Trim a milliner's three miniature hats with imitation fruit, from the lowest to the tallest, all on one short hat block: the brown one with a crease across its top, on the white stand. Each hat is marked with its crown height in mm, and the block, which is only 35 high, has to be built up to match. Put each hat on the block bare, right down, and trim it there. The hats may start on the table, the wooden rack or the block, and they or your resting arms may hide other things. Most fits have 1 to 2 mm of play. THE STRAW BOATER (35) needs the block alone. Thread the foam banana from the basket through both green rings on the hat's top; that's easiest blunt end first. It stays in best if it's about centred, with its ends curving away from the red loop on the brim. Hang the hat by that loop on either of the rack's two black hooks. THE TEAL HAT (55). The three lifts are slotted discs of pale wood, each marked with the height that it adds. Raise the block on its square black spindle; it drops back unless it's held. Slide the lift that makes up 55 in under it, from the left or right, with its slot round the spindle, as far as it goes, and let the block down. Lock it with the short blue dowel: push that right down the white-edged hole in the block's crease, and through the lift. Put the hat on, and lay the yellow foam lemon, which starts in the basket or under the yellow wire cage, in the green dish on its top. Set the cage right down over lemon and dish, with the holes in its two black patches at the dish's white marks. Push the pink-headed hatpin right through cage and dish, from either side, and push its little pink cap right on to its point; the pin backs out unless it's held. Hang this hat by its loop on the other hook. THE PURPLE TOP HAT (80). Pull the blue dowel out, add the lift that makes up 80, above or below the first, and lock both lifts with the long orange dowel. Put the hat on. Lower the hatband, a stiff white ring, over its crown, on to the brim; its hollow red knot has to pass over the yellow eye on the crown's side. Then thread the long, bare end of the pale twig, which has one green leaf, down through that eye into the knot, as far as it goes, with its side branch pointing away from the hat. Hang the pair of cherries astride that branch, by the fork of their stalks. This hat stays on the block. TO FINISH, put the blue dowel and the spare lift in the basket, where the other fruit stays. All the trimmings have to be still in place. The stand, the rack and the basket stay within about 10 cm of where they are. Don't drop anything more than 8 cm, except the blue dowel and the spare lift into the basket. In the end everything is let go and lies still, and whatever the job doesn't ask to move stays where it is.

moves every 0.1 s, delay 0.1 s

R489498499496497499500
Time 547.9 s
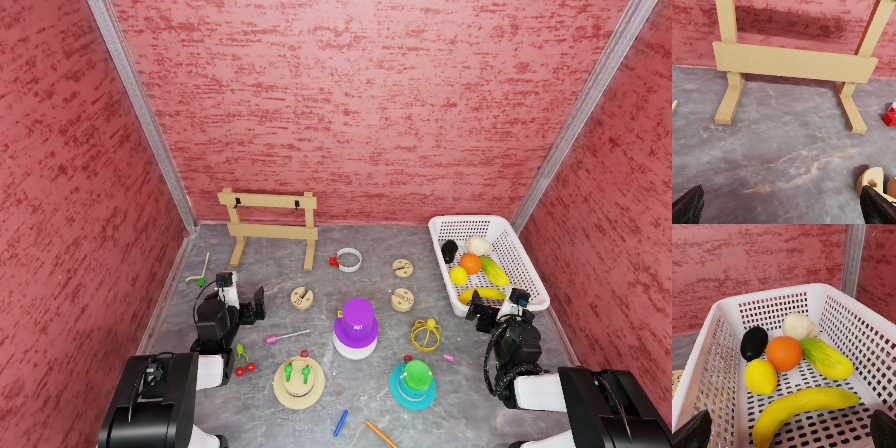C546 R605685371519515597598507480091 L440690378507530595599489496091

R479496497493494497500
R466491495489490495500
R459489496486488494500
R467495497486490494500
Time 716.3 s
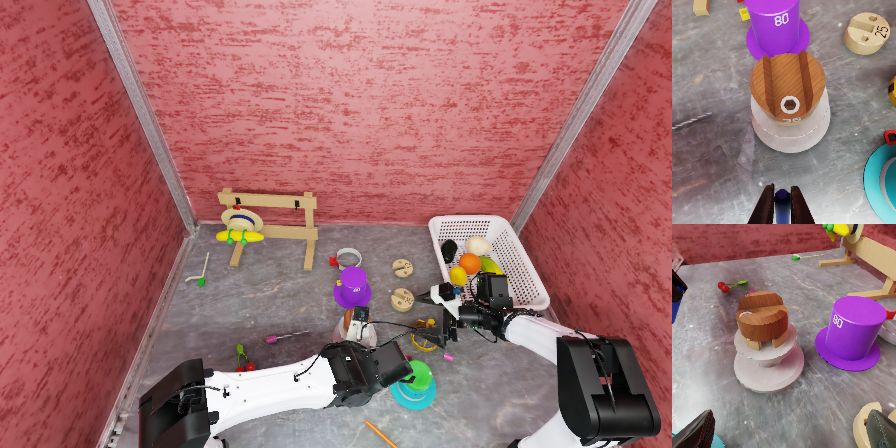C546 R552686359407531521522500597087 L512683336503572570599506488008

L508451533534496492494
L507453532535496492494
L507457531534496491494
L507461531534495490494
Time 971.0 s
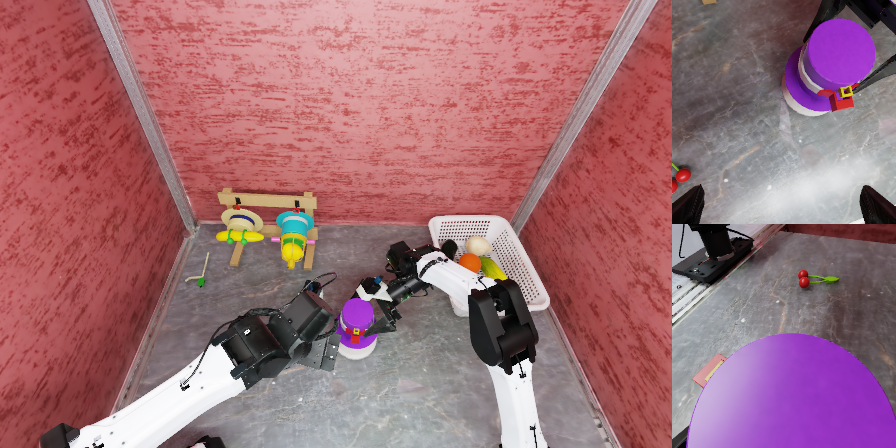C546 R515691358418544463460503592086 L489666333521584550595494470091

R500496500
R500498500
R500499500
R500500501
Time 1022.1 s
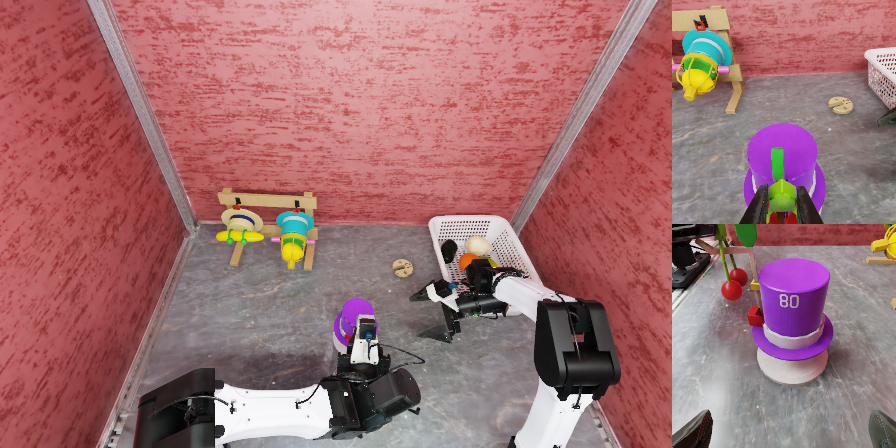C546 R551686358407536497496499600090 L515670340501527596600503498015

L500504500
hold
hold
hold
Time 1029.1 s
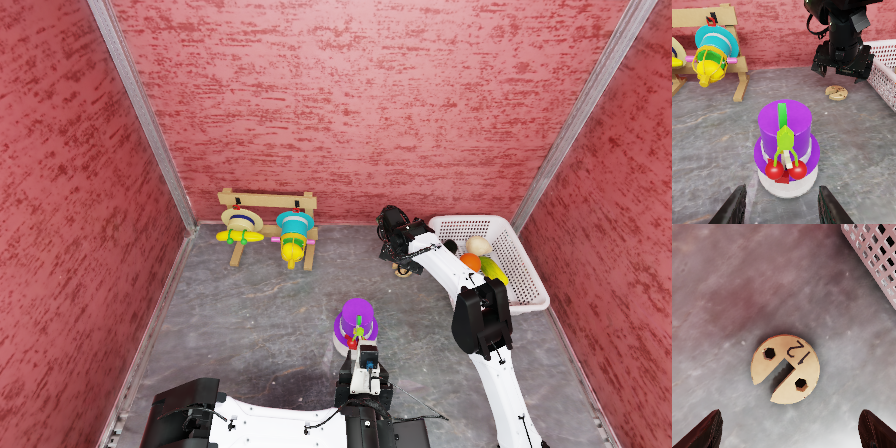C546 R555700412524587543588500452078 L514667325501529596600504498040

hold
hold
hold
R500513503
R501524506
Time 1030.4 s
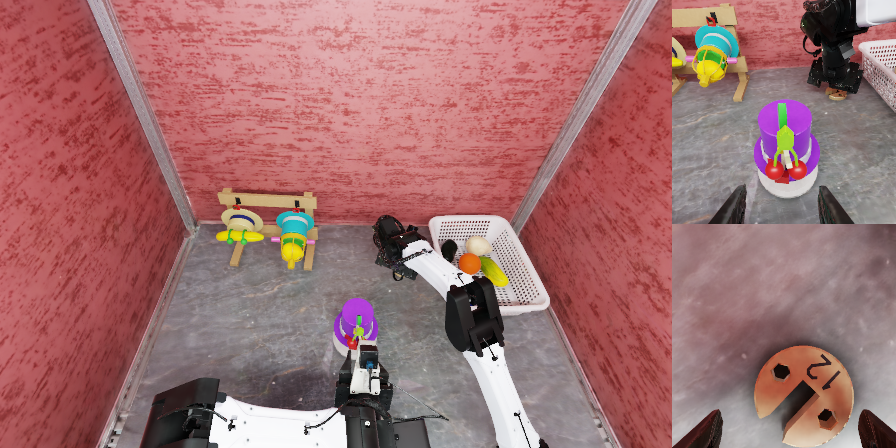C546 R554712416524586545588500452078 L514667325501529596600504498040

R508512501
R508514501
R508516501
R508516500497499500500
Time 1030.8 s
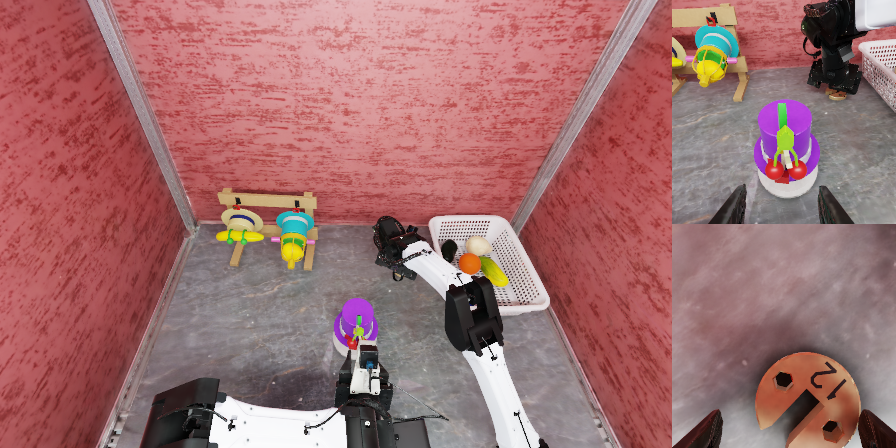C546 R554714417524586546588501452078 L514667325501529596600504498040

R507513499497499500500
R507513499497499500500
R507513498497499500500
R507513497497499500500
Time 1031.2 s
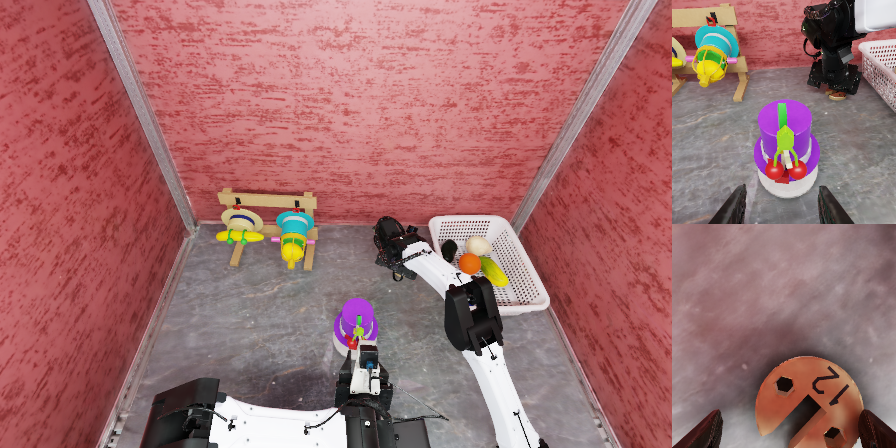C546 R554714417524585546588501453078 L514667325501529596600504498040

R507513497496499500500
R507513496496499500500
R507513496496500501500
R507513496496500501500
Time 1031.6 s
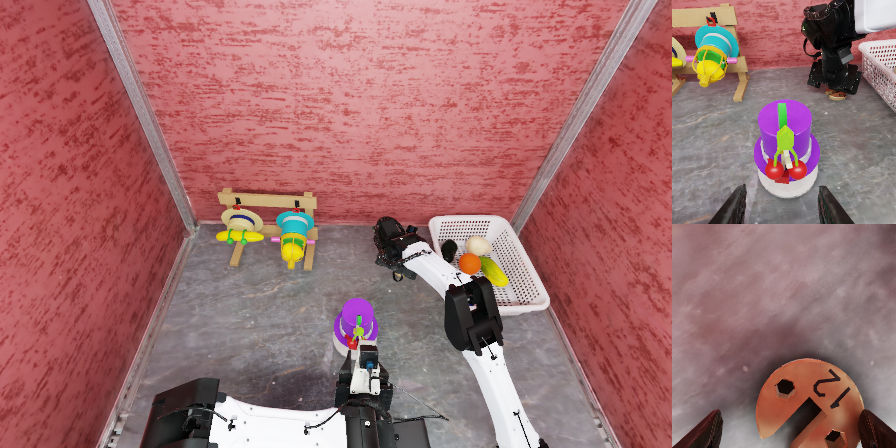C546 R554714418524585547588501453078 L514667325501529596600504498040

R504507497496500501513
R502502498496500501513
R503500497496500501508
R504499496496500500500
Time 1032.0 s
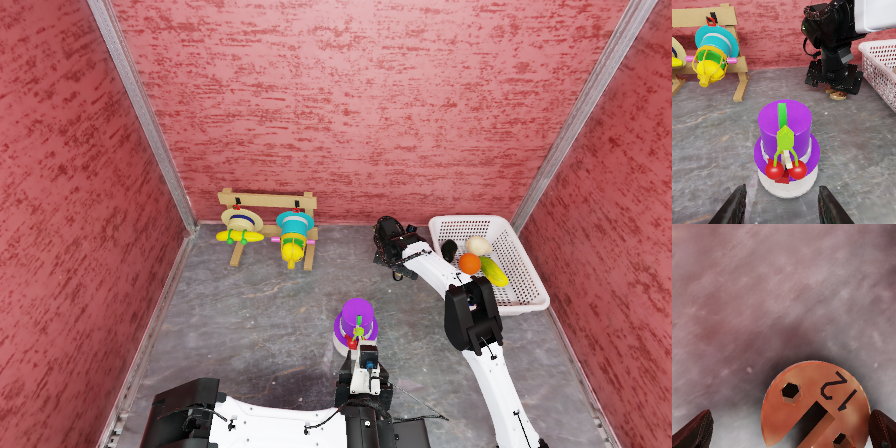C546 R554714418523585547589502454089 L514667325501529596600504498040

R507499494496500500500
R510499492496500500500
R510499493497500500500
R509502493497500500500
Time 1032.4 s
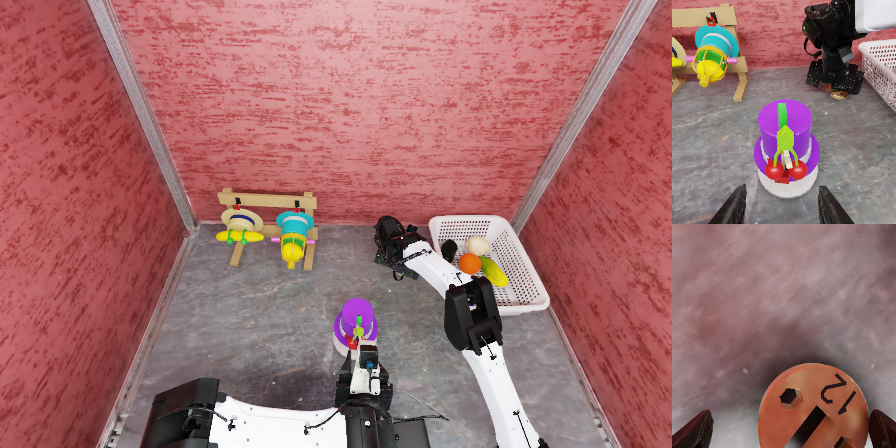C546 R555714418523586546589501454089 L514667325501529596600504498040

R506504494
R501498497
R498497500
R499499498
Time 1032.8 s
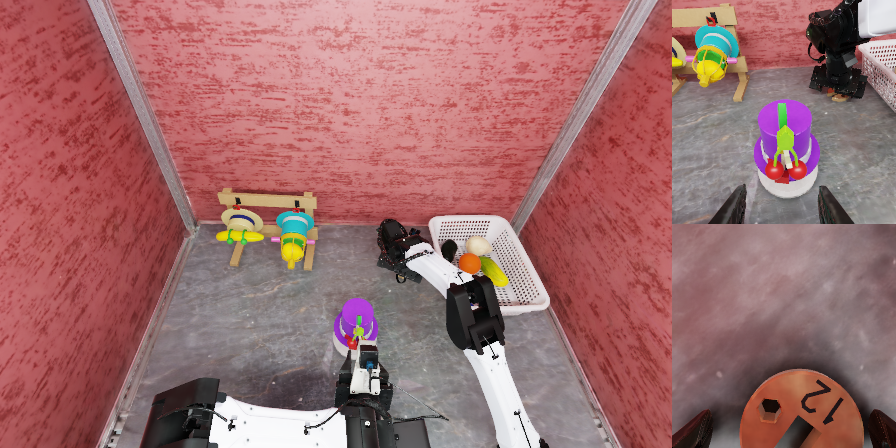C546 R557717417524586544588499453089 L514667325501529596600504498040

R499501497
R500501496
R499500496
R499501495
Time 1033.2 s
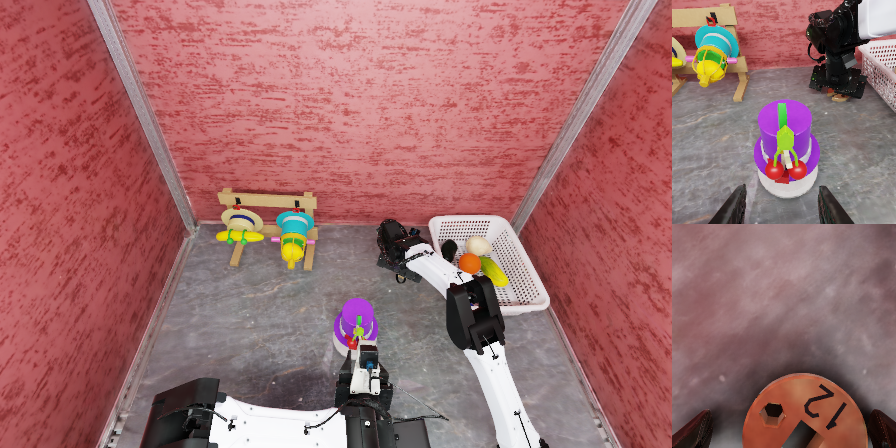C546 R557717417524586545588500453089 L514667325501529596600504498040

R499501495
R499501495
R499501495
R499500495
R499501495
R501500494498500501492
R502499493498500501492
R502499493498500502466
R501499493497499502470
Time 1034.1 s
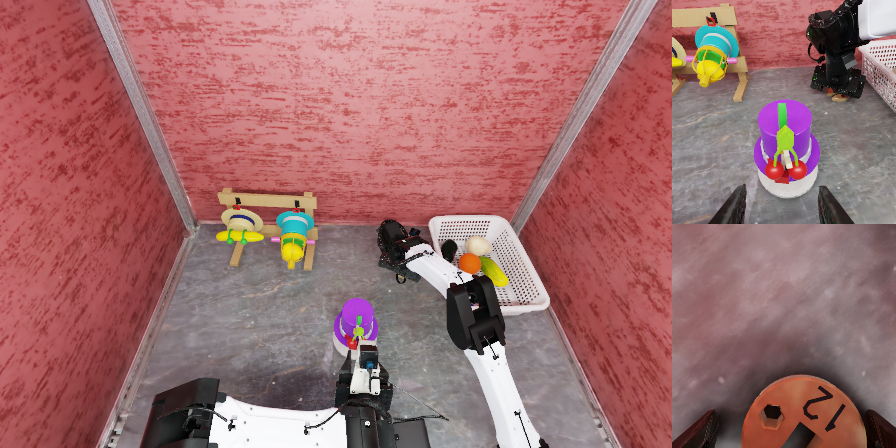C546 R557717418525585546588500453076 L514667325501529596600504498040

R501499493497499502483
R501499493497499502489
R501499493497500502489
R500499493497500502489
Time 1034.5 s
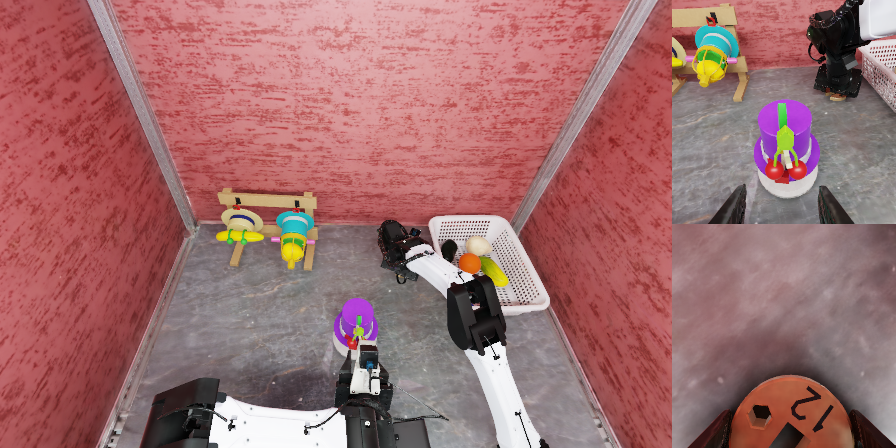C546 R557717418525585546588500453065 L514667325501529596600504498040

R500499493496500502490
R501499493496499502490
R501499494497500501490
R501499494
R501499494
R500499494
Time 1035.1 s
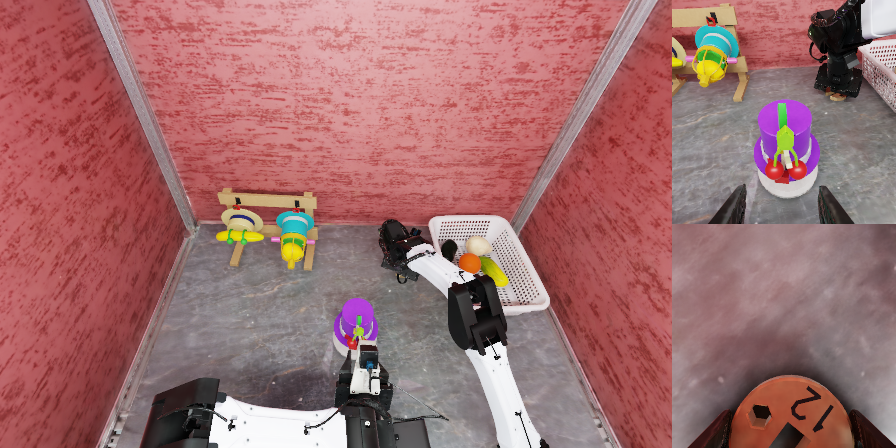C546 R557717417523586546588501453065 L514667325501529596600504498040

R500499496
R500499497
R500499497
R500499498
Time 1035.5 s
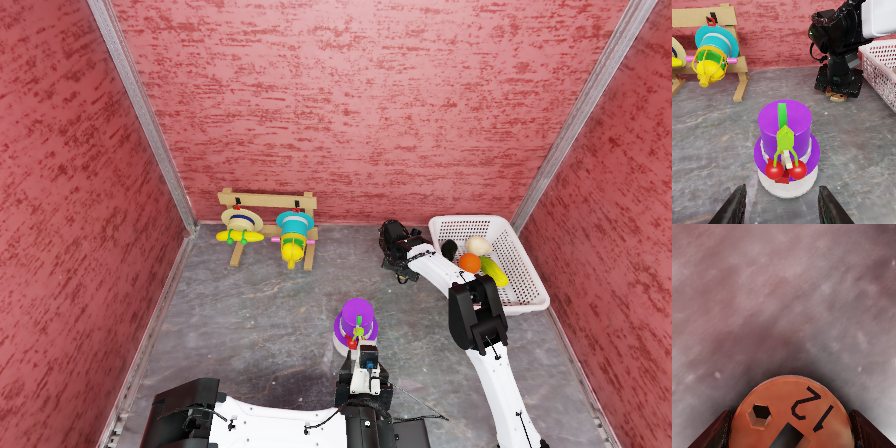C546 R557717417523586545588501453065 L514667325501529596600504498040

R500499498
hold
hold
hold
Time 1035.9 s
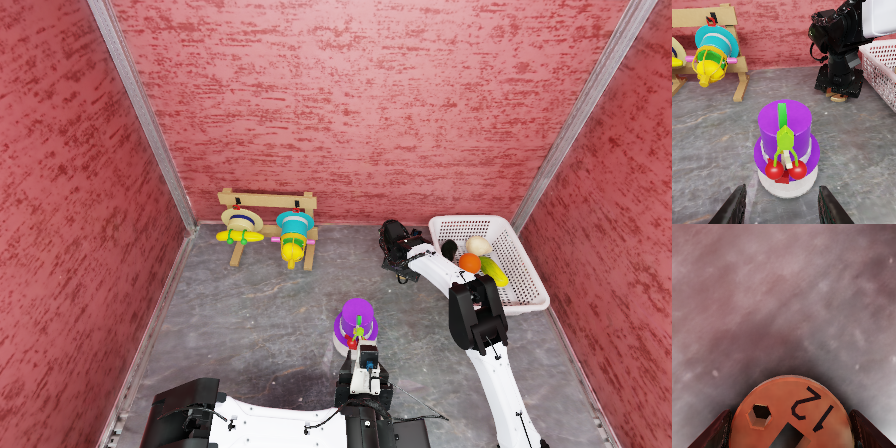C546 R558717416523587544588500453065 L514667325501529596600504498040

hold
hold
R500486499
R501473498
R505454490500499500490
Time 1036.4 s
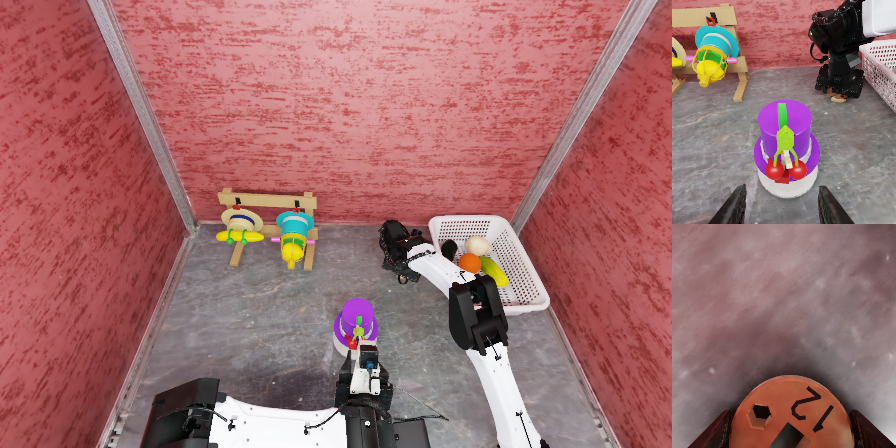C546 R558717415524587542588499453065 L514667325501529596600504498040

R507436486502499501490
R509421482504498502490
R512415480506497502490
R522423478503496502490
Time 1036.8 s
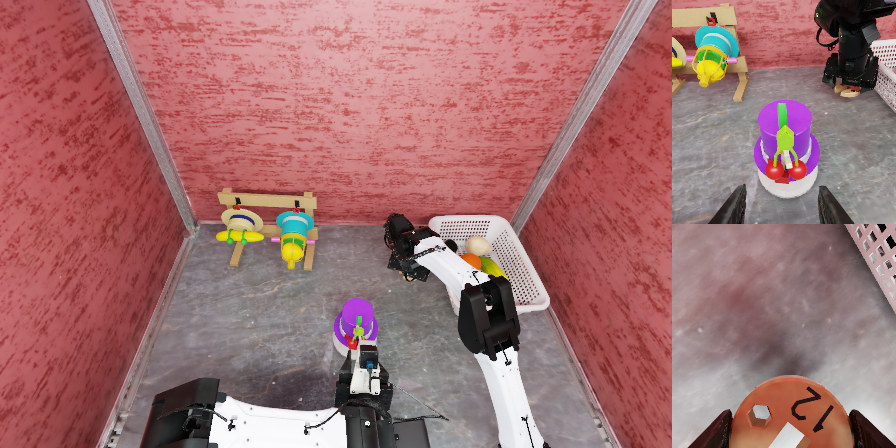C546 R560703406524590536588495454065 L514667325501529596600504498040

R532435477500495501490
R540454484498494501490
R542467488498493501490
R540474493498491501490
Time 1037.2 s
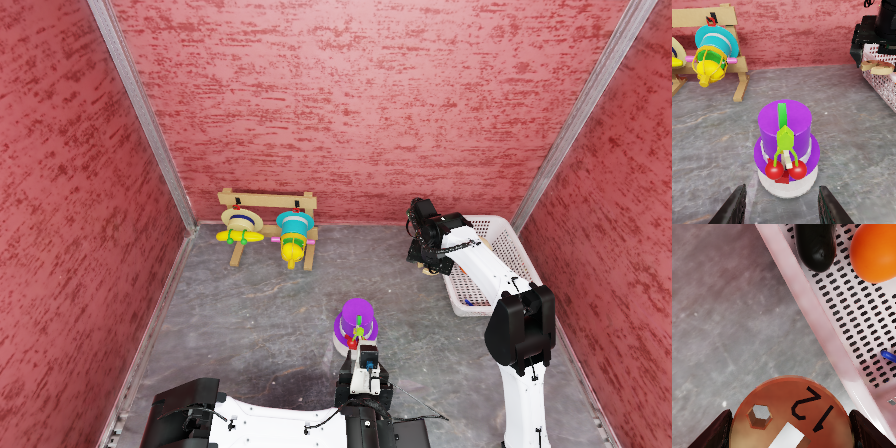C546 R571685397522592533589495455065 L514667325501529596600504498040

R524480499501491501490
R524480504502491501490
R528480504502491502490
R536479504502490502490
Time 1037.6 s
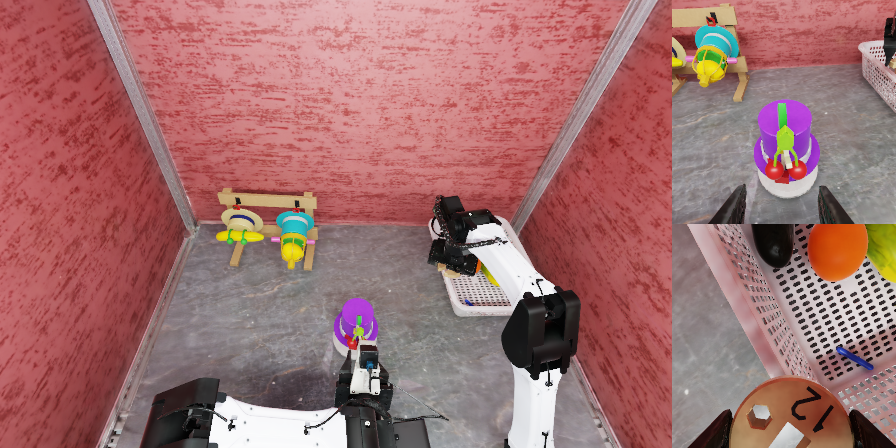C546 R582683392519595526591493460065 L514667325501529596600504498040

R530479507504492501490
R530486511505493501490
R529494515506492501490
R534501518506492501490
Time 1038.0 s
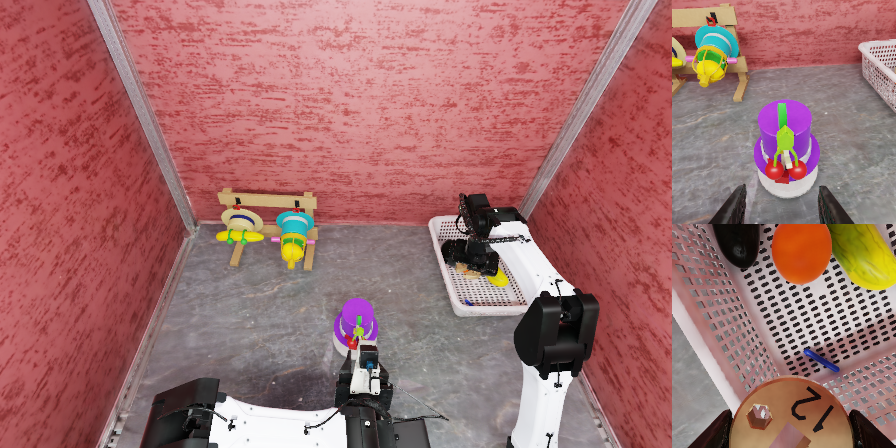C546 R593682390516596522593493464065 L514667325501529596600504498040

R527499519507494500490
R528502519509493501490
R527508518508492501490
R532514516508491502490
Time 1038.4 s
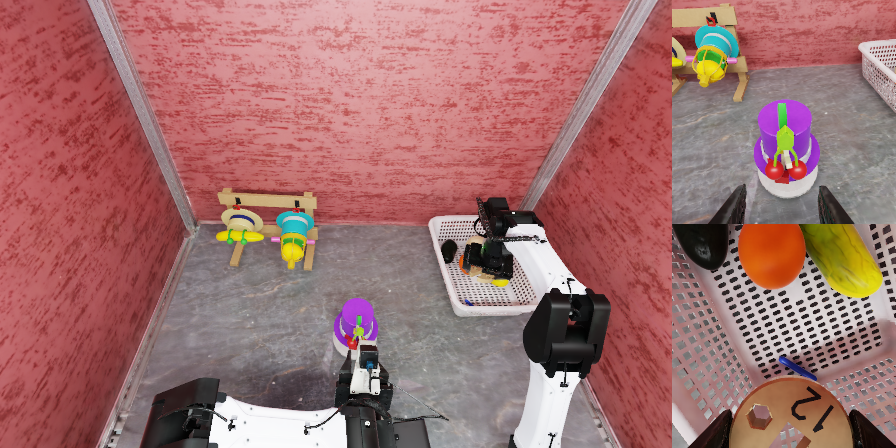C546 R603686389513597519594494466065 L514667325501529596600504498040

R527503520510493501490
R529503520511492501490
R528505520510491501490
R526507518509491500490
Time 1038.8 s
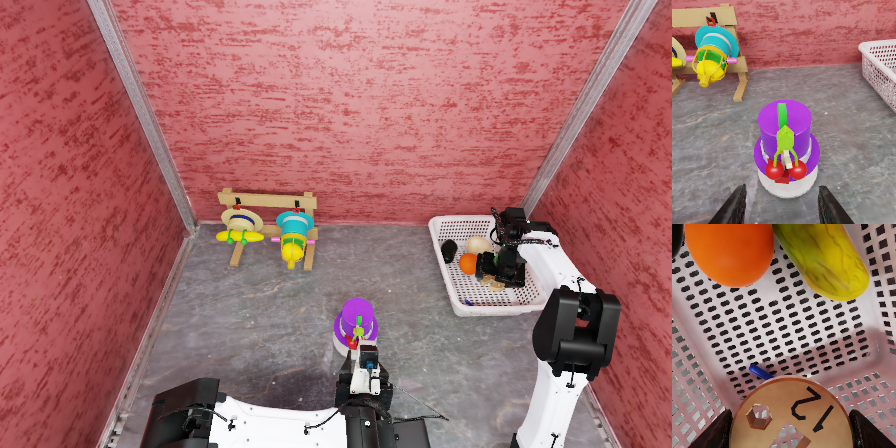C546 R612693387508598517595497470065 L514667325501529596600504498040

R523509519509492500490
R519514521509493499490
R512523524509494499490
R509527526509495498490
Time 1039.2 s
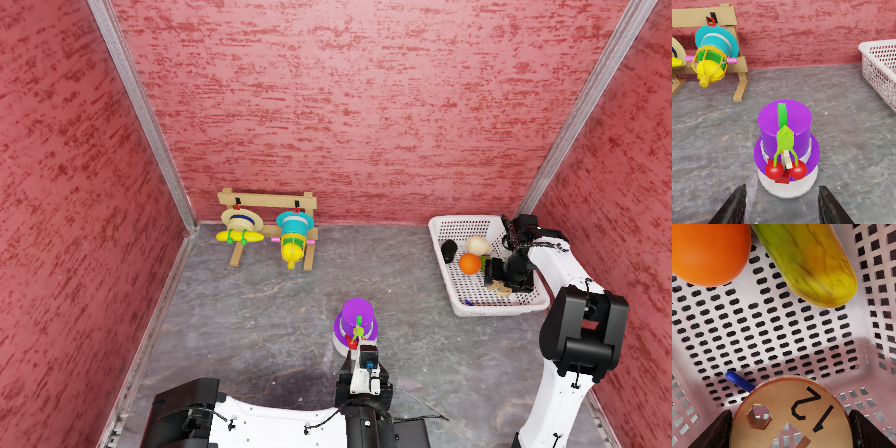C546 R617697386505598518597499474065 L514667325501529596600504498040

R507528527508496498490
R507521526508497498490
R507515526509497498490
R507512525509498498490
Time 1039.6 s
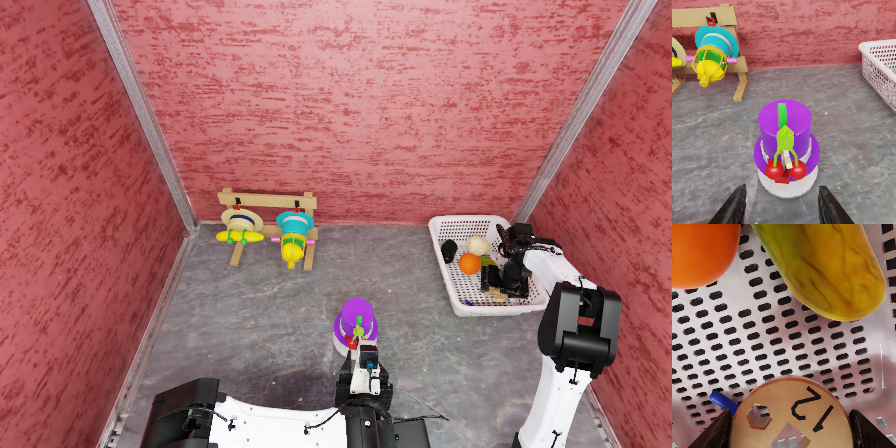C546 R618705387505598517597500476065 L514667325501529596600504498040

R507512524509498498490
R507512522508498498490
R506512521507498498490
R507511521507498498490
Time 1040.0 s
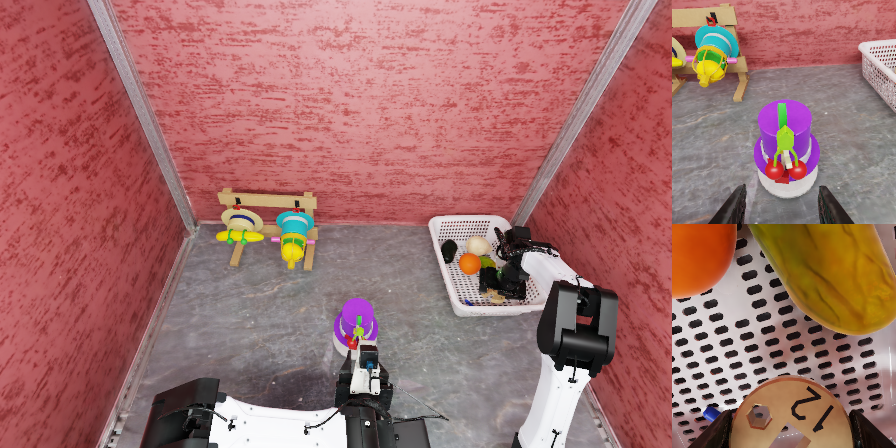C546 R618709388505598519597500476065 L514667325501529596600504498040

R507511521507498498490
R506510520507498498490
R506507520507498498490
R506504519507498498490
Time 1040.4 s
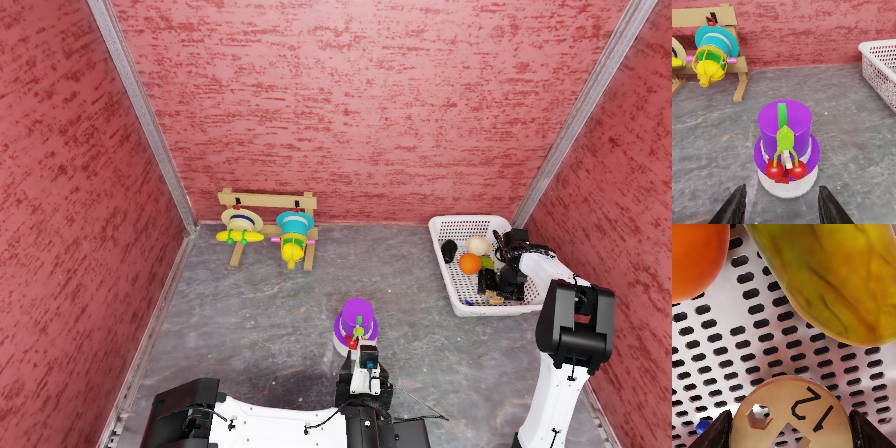C546 R618711389505598519597500476065 L514667325501529596600504498040

R506502519507498498490
R506502518507498498490
R506503518506498498490
R505502516506498498490
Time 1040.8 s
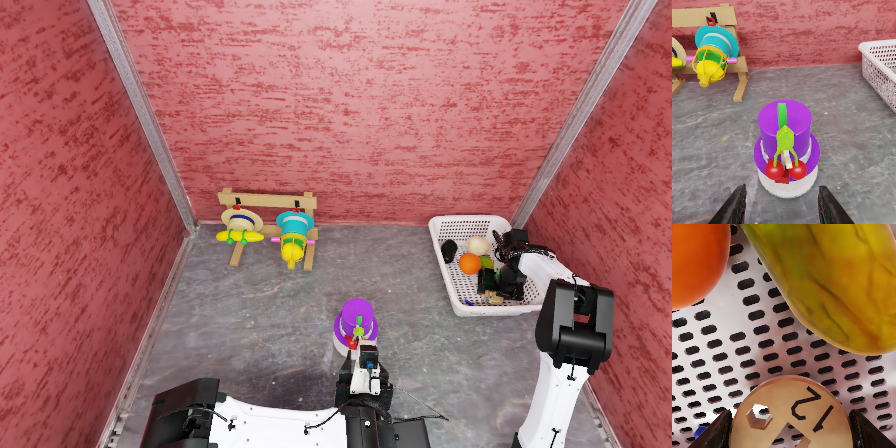C546 R618712390505598520597500476065 L514667325501529596600504498040

R504500513505499499490
R504496510504500499490
R503495507503500499490
R501496504
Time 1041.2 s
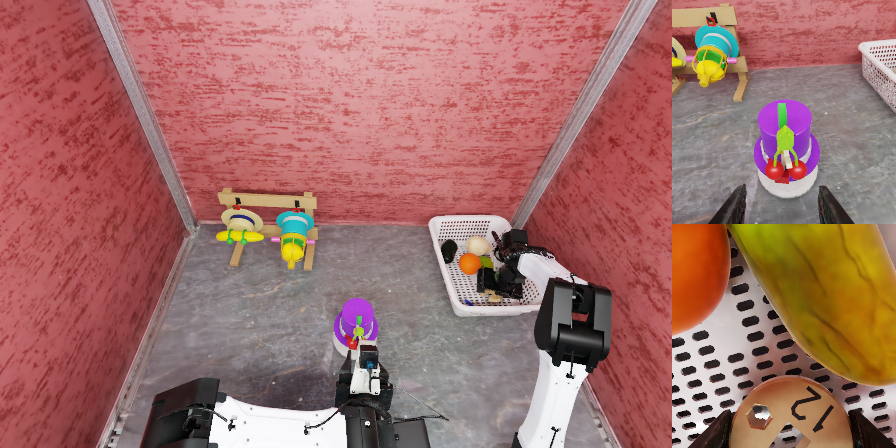C546 R619713393506597524597500478065 L514667325501529596600504498040

R500496503
R500497502
R500498501
hold
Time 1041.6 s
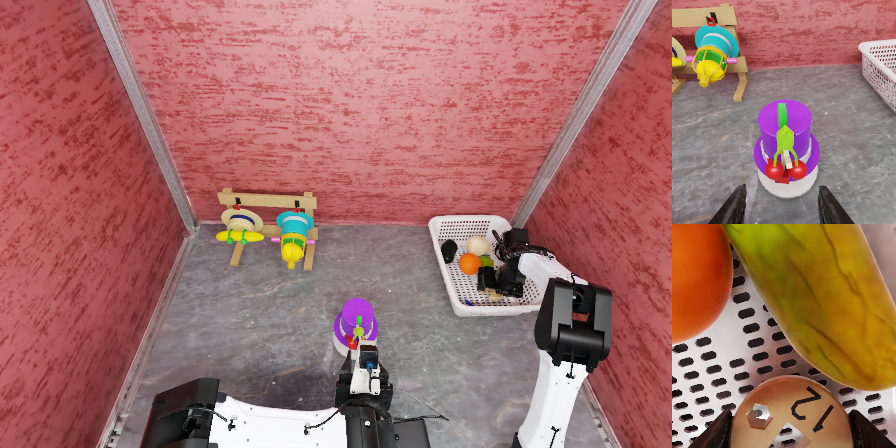C546 R620713394506597525597500478065 L514667325501529596600504498040

hold
R500499499500500500514
R499499499500500500513
R499500499500500500510
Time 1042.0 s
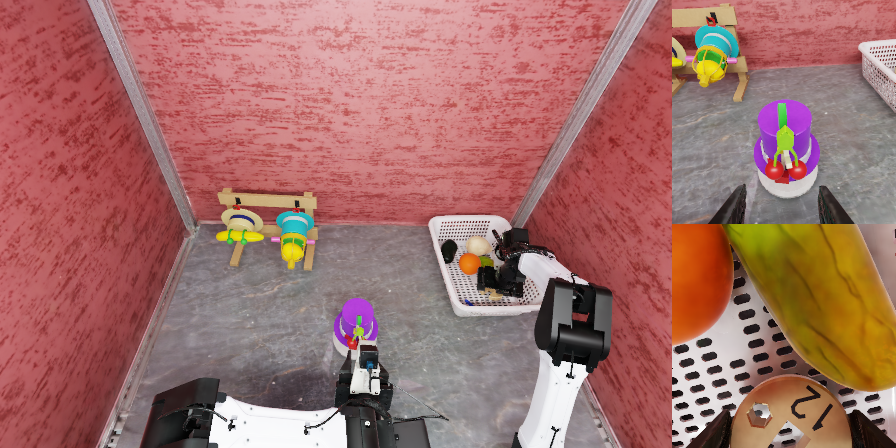C546 R620713394506597525597500478071 L514667325501529596600504498040

hold
hold
hold
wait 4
R500489497 L500500500500500500540
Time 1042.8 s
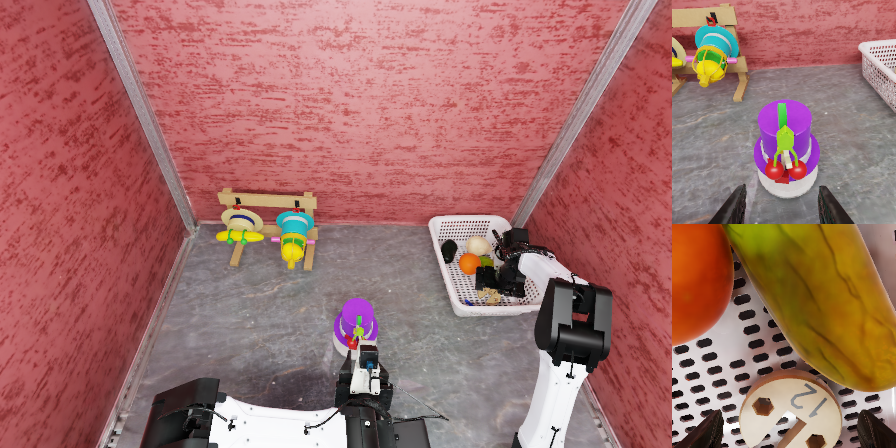C546 R620713394506597525597500478076 L514667325501529596600504498040

R499478496 L500500500500500500540
R499464494 L500500500500500500533
R499449494 L500500500500500500512
R499444496 L500500500500500500506
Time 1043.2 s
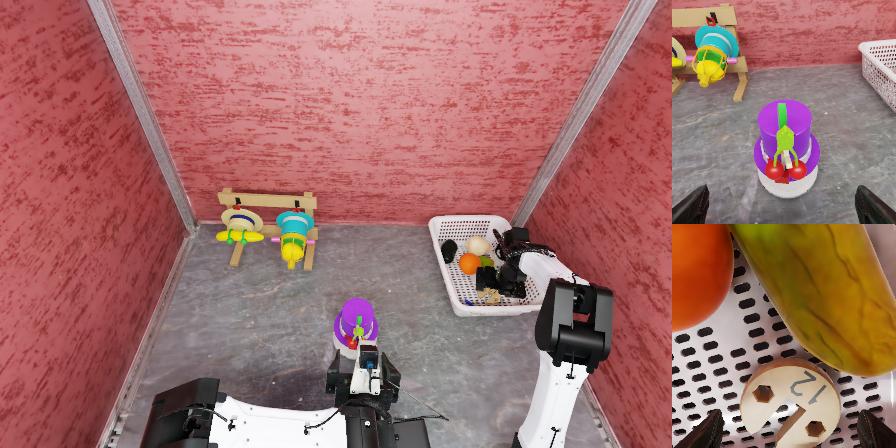C546 R619710392505597523597500478076 L514667325501529596600504498088

R499446495501500500514
R499455493500500500514
R499464492498500500508
R499469491
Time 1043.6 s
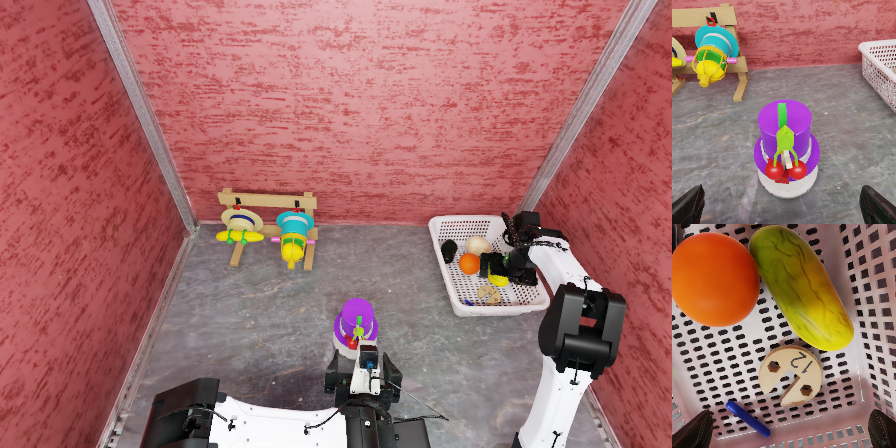C546 R619696393506596526597500478089 L514667325501529596600504498090

R499472493
R499475494
R499479494
R499480495
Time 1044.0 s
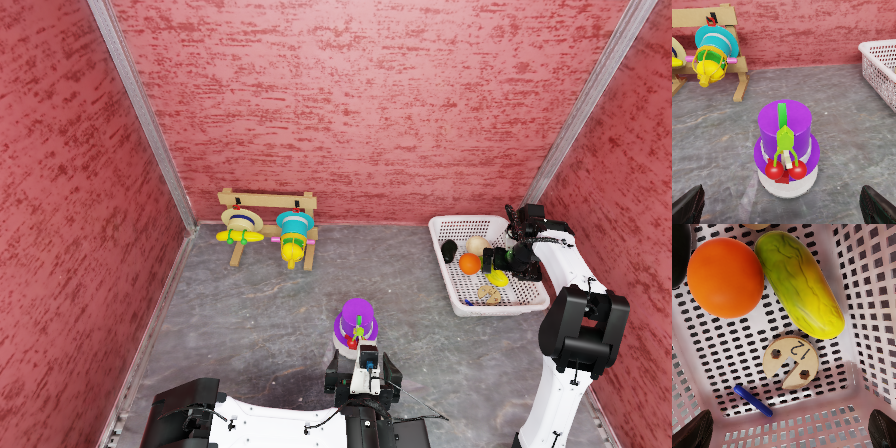C546 R619690392506597525597500478089 L514667325501529596600504498090

R500480496
R500480497
R500480497
R500482497
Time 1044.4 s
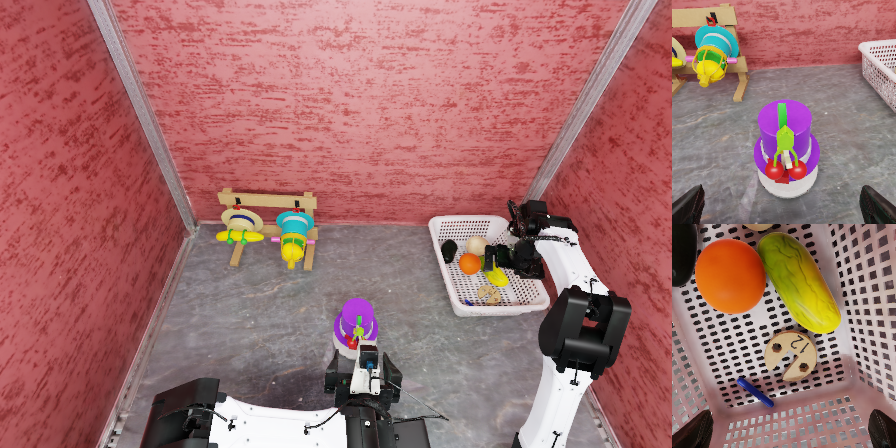C546 R619687392506597524597500478089 L514667325501529596600504498090

R500487497
R500490497
R501491498
R501491499
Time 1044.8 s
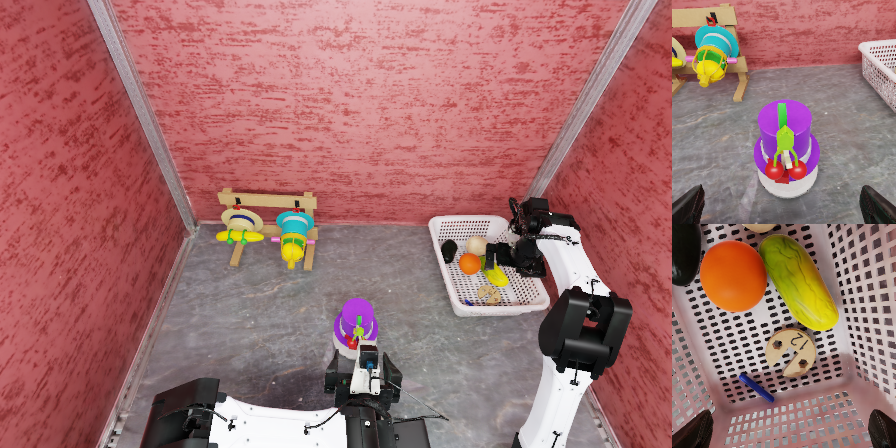C546 R619685391505597524597500478089 L514667325501529596600504498090

R501490500
R501492500
R501495499
R501497498
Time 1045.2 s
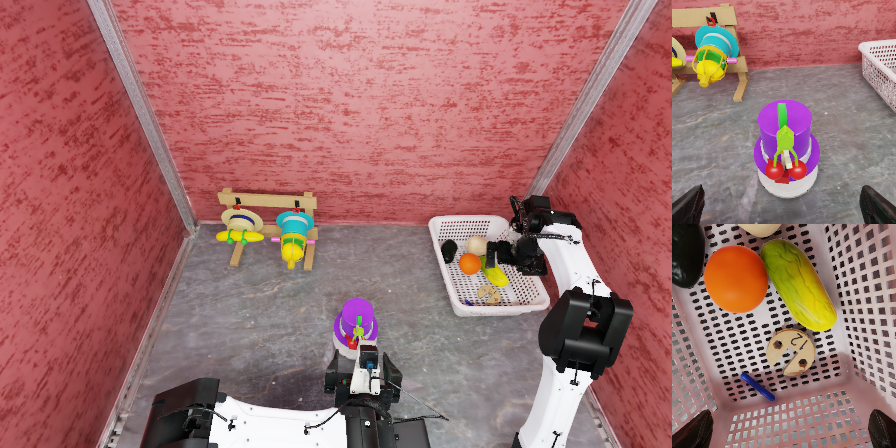C546 R619683392506597525597500478089 L514667325501529596600504498090

R501498499
R501497499
R501497500
R500497500
hold
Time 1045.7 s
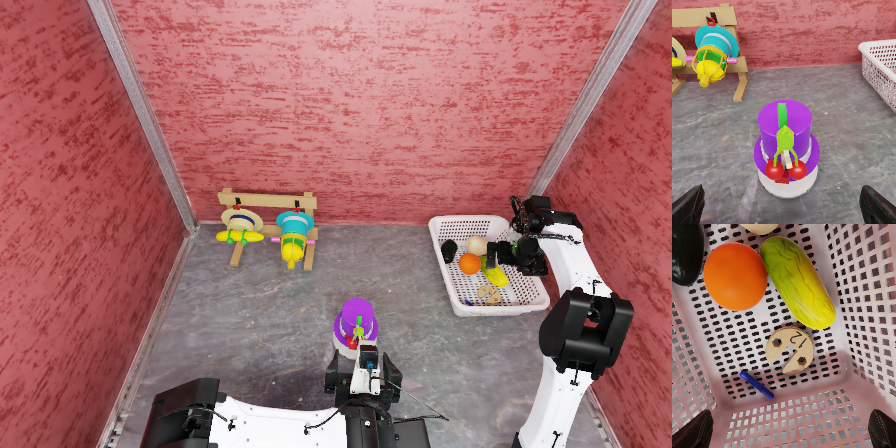C546 R619683391506597524598500478089 L514667325501529596600504498090

hold
hold
hold
hold
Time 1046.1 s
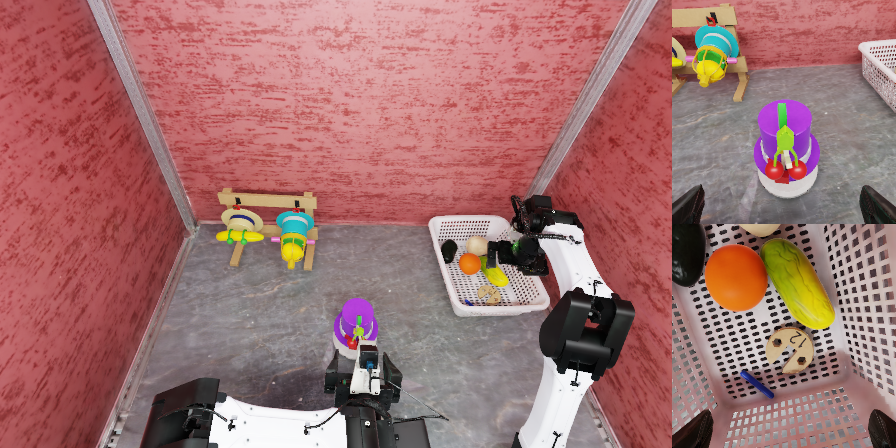C546 R619682391506597525598500478089 L514667325501529596600504498090

hold
hold
hold
hold
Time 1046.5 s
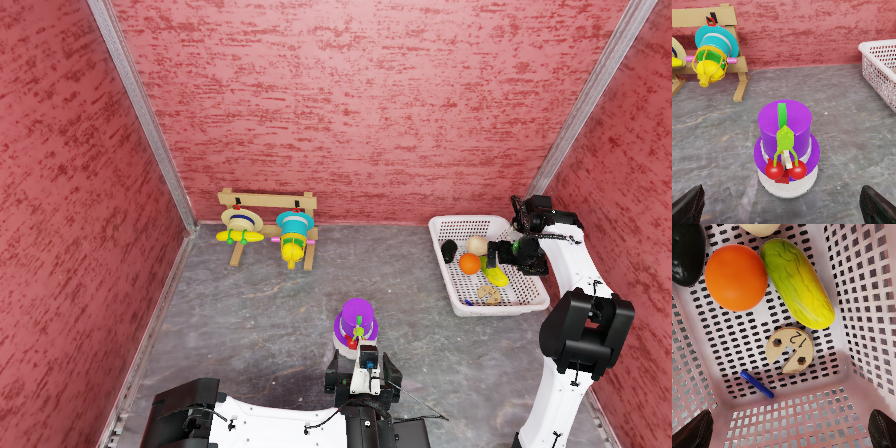C546 R619682391506597525598500478089 L514667325501529596600504498090

hold
hold
hold
hold
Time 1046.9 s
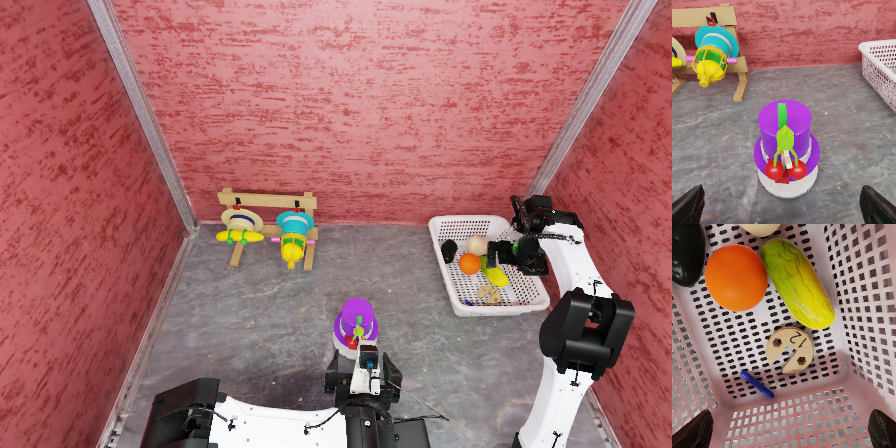C546 R619682391506597525598500478089 L514667325501529596600504498090

hold
hold
hold
hold
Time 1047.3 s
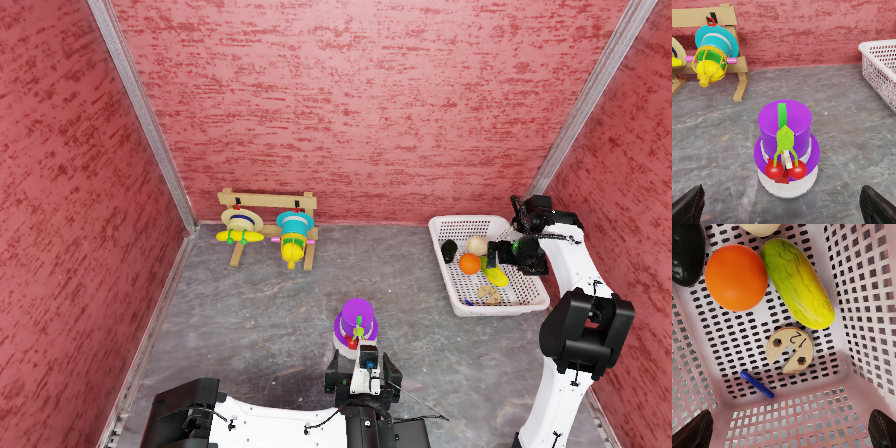C546 R619682391506597525598500478089 L514667325501529596600504498090

done
